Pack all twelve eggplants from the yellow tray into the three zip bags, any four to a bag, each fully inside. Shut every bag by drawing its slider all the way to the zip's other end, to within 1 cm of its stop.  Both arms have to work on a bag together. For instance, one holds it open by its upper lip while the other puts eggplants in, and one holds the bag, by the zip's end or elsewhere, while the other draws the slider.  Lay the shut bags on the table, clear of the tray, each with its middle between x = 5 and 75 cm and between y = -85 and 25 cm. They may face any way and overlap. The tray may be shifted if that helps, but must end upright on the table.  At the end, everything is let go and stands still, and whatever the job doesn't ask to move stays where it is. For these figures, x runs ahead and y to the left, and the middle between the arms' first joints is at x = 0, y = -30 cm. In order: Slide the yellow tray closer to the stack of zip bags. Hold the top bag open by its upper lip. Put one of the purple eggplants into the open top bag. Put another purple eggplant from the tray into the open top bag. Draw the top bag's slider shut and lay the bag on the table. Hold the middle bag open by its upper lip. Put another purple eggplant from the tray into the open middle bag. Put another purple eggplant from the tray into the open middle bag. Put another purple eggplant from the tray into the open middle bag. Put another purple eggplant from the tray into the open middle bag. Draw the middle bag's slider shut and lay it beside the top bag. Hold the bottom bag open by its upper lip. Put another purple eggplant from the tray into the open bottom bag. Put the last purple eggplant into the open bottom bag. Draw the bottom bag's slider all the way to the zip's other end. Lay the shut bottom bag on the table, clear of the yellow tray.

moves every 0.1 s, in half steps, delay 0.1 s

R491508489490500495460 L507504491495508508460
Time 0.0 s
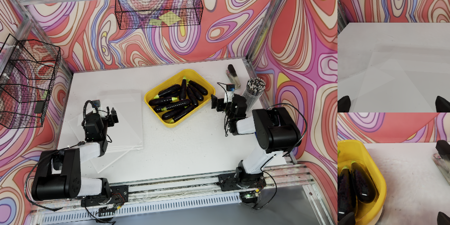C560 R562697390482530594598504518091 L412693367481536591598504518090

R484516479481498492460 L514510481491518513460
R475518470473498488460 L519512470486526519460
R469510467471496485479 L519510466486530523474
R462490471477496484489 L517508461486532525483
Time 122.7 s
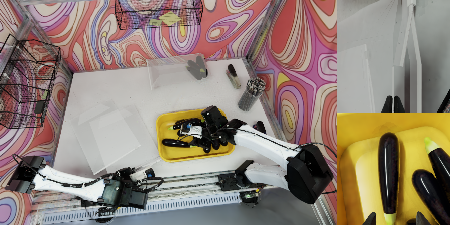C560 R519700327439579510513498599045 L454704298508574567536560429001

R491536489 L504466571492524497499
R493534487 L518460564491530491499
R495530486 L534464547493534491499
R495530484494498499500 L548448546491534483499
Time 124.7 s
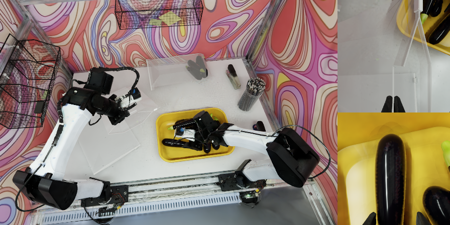C560 R512709327436577508511500599045 L453660342534590527552506415001

R509528487497502494500 L522464504493508485499
R509530487495502493500 L521458514499506486499
R511530487495502493500 L519462518501504486499
R511530485495502492500 L517470516501504488499
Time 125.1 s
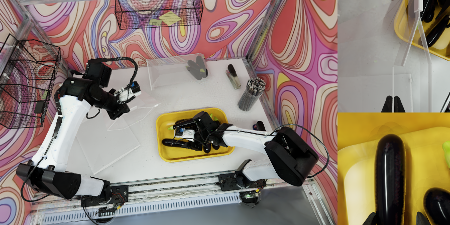C560 R511710328436577508511499599045 L454655342537590523552501414001

R512528483495502492500 L517474514501504488499
R511528485495502492500 L517476516501504488499
R511528485495502493500 L517476516501504488499
R513530487495502493500 L517476518501504488499
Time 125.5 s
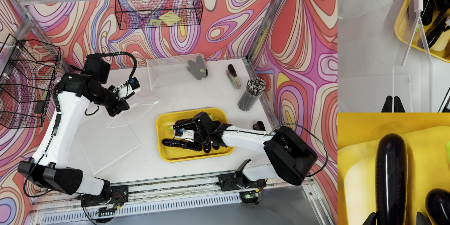C560 R511711327436577508511500599045 L455652343538590523552500414001

R511528485495502493500 L517478518501504488499
R513528485495502492500 L517484514503504488499
R513526485495502493500 L515488511503504490499
R513526485495502493500 L515490509503504490499
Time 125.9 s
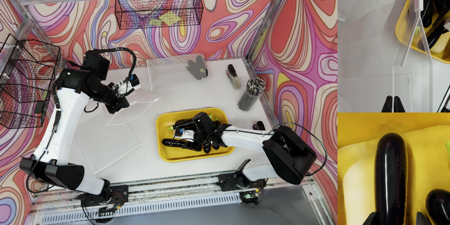C560 R511711327436577508511500599045 L455650345538589523552499415001

R513526485495502493500 L515490509503504490499
R511522487495500493500 L515490511503504490499
R507512495 L515490511505504490499
R504506496 L513492511505504490499
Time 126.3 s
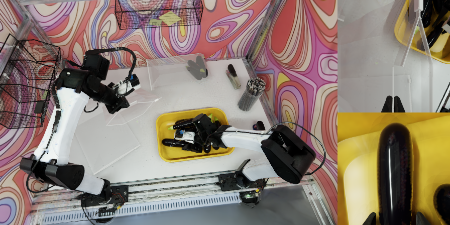C560 R512713326438578506512501599045 L455650344539589522552498414001

R504506496 L511494511505504492499
R504506496 L507496511505502494499
R504506496 L503498508
R504506496 L502500504
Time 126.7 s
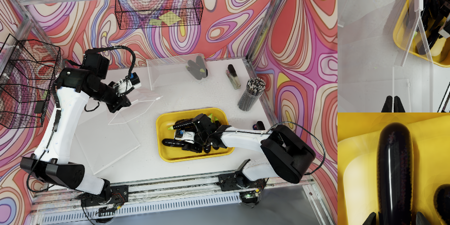C560 R512713326438578506512501599045 L457649345543587523550498414001

R504504496
R504504496
R504504496
R504504496 L498504498
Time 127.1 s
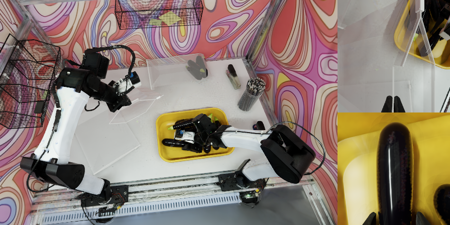C560 R512713326438578506512501599045 L457648346544587524550498414001

R504504496 L498504498
R504504496 L498504498
R504504496 L498504498
R504504496
R504504496
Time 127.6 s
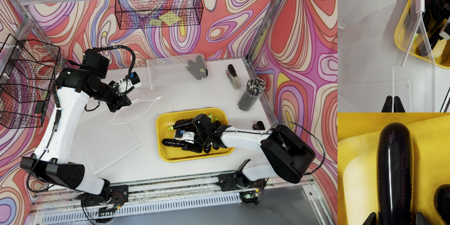C560 R512713326438578506512501599045 L457649346543587523550498414001

R504504496
R504504496
R504504496
R502502498
hold
R502502498500502498467
R502502498500502498467
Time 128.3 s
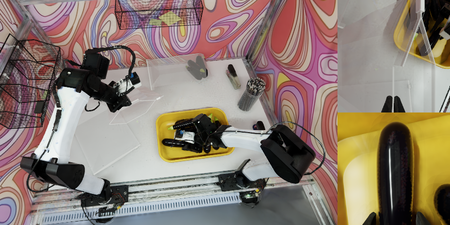C560 R512714326438579506511501599038 L457649346543587523550498414001

R500500500500500500483
R500500502500502500489
R500500502500500500489
R500500502500500500489
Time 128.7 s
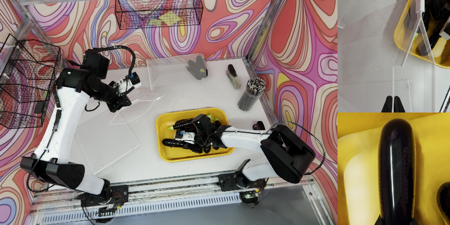C560 R513714325439579506512502599024 L457649346543587523550498414001

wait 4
R507482493494502495490
R516466483489506493490
R513434485484514495490
R507408489482524500490
R490384497483532509490
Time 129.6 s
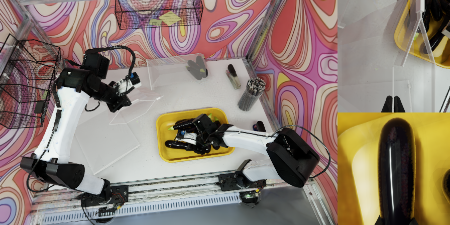C560 R516712322445583501516509598024 L457649346543587523550498414001

R480374502485540515490
R478374498482542517490
R478376494480546518490
R472374494480546518490
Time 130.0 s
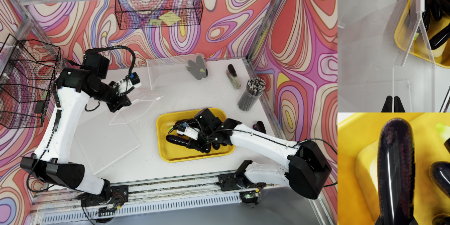C560 R516697320445583503534519592024 L457649346543587523550498414001

R468372493480546520490
R462370495480546522490
R462368495480548522490
R458368494480548522490
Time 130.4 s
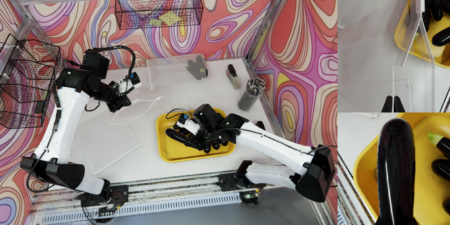C560 R513683318444583504552531579024 L457649346543587523550498414001

R454366494480548524490
R450370498478546524490
R448378497476546522490
R444382499474544522490
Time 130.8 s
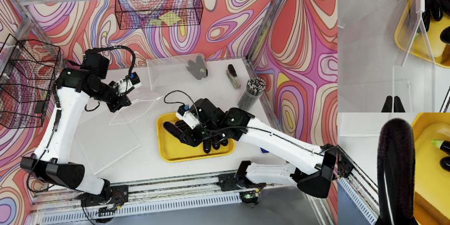C560 R508668315442581507566542562024 L457649346543587523550498414001

R442382497474544522490
R438382499474544522490
R434382498474544522490
R432386498474542522490
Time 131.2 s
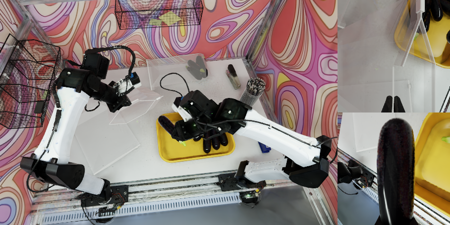C560 R500654314441581506575552540024 L457649346543587523550498414001

R432390500472542522490
R429396504472540522490
R427400506472540522490
R421410509476536524490
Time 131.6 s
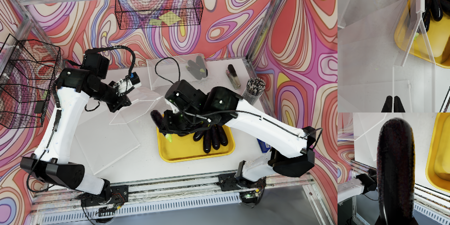C560 R489642313440580506580559516024 L457649346543587523550498414001

R419416513478532526490
R435430512486524525490
R438454523490518525490
R435474530494514528490
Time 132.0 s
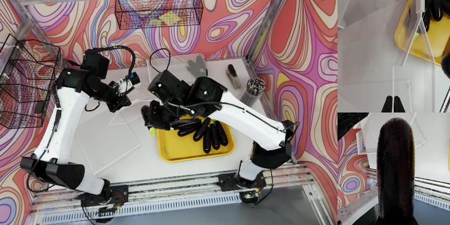C560 R478637316439579505579562496024 L457649346543587523550498414001

R438498539498508526490
R442518547504504526490
R452528548506500525490
R453520556508498527490
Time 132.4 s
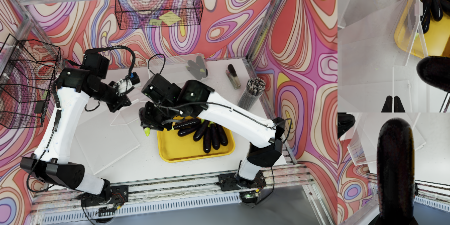C560 R474646319440580504579560489024 L457649346543587523550498414001

R452504562512496529490
R450494564513494529490
R454484548514494527490
R456482544512492523490
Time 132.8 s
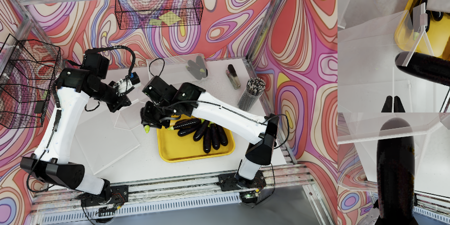C560 R472656327440580505579560486024 L457649346543587523550498414001

R460474543512494523490
R460472545512494523490
R464468545512494523490
R464462539514494523490
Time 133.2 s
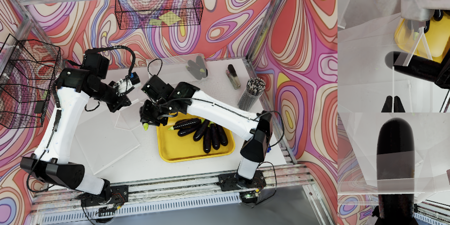C560 R470660332440580504579560485024 L457649346543587523550498414001

R465456535514494523490
R465454533514494523490
R465452533514494523490
R465452535514494523490
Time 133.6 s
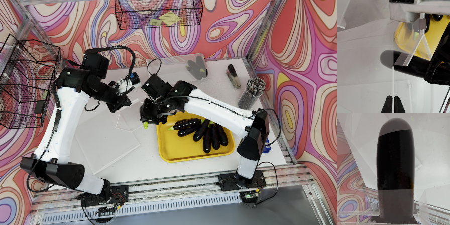C560 R469663334441581504579559485024 L457649346543587523550498414001

R465450533514494525490
R467450531514494523490
R471450528516496523490
R474452526516496521490
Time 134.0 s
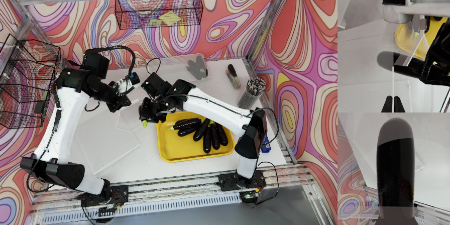C560 R468663335440580502579560485024 L457649346543587523550498414001

R474452526516496521490
R476454524514498519490
R476454524514498519490
R478456522512498519490
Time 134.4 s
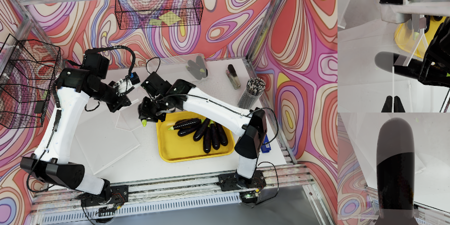C560 R467662336438579503578561486024 L457649346543587523550498414001

R480462516511498515490
R485472507507498511490
R490482499503498506490
R494492497
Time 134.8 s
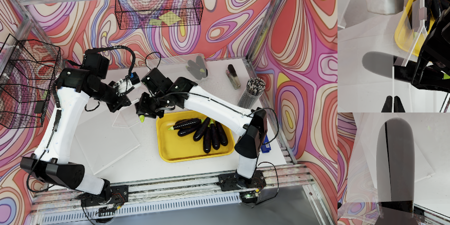C560 R465658339433574507574567490024 L457649346543587523550498414001

R498498496
hold
hold
hold
R502500500500500500529
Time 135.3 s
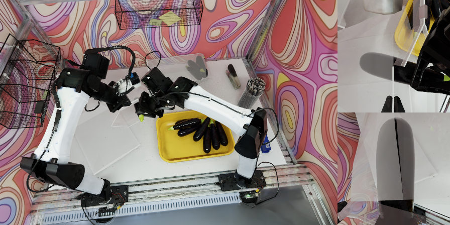C560 R465657339433574507573568490024 L457649346543587523550498414001

R502500500500500500529
R502500500500500500519
hold
hold
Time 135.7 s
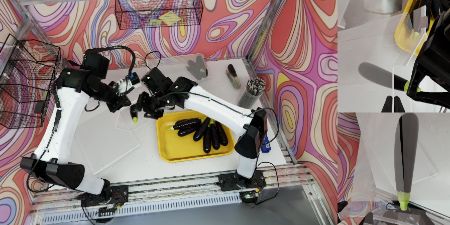C560 R465657339433574507573568490051 L457649346543587523550498414001

hold
R521484484500498498500
R539468465500494496500
R556456459508484499500
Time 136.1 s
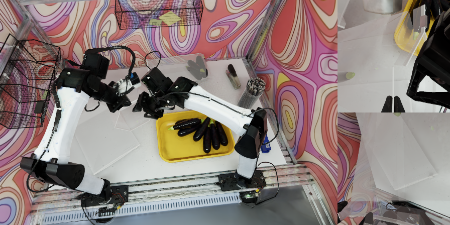C560 R465657339433574507573567490051 L457649346543587523550498414001

R566444456516474501500
R569462466524464502500
R566490478528458500500
R567524494528456496500
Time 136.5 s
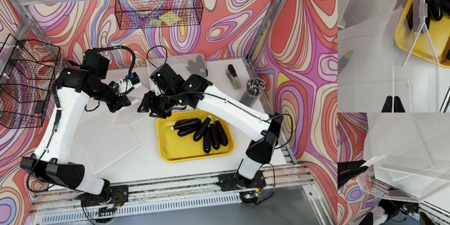C560 R473648334429571505571570506051 L457649346543587523550498414001

R564538500526454496500
R560536501528454498500
R558530499530452501500
R556526499532450503500
